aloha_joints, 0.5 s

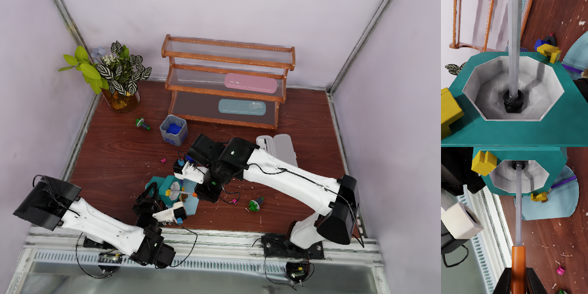R joints 65 87 82 -67 -15 -5, 107 9 191, -11 37 -92, 93 -29 -23, 12. L joints -106 78 33 -81 -72 -53, 120 152 142, 96 -10 -26, -28 -24 -93, 58. Camera -135 -40 883, 51 0 -86, 4 -100 2
[-1.852, 1.368, 0.582, -1.409, -1.254, -0.929, 0.61, 1.138, 1.520, 1.428, -1.177, -0.261, -0.086, 0.13]

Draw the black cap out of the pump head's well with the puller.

[-1.878, 1.239, 0.410, -1.402, -1.208, -0.988, 0.18, 1.138, 1.510, 1.415, -1.186, -0.261, -0.087, 0.00]
